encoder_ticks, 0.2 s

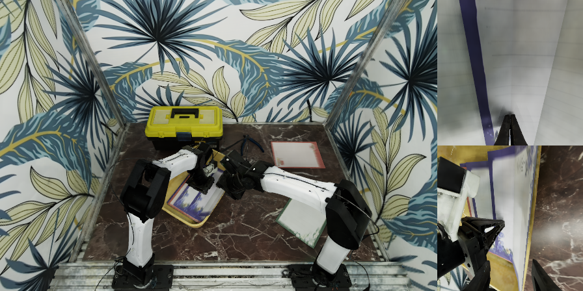R joints 48 101 76 -36 -5 79, 280 30 121, 24 42 -88, -44 -76 -48, 46. L joints -27 116 80 -53 13 3, 312 102 29, -12 -21 -97, -49 -84 24, 0. Camera -112 55 883, 62 -1 -78, -1 -100 1
2589,3200,2907,1643,1991,2948,46,1742,3367,2957,1442,2201,2080,0

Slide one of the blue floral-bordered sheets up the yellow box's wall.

2592,3226,2893,1657,1998,2961,47,1736,3379,2951,1445,2210,2080,0
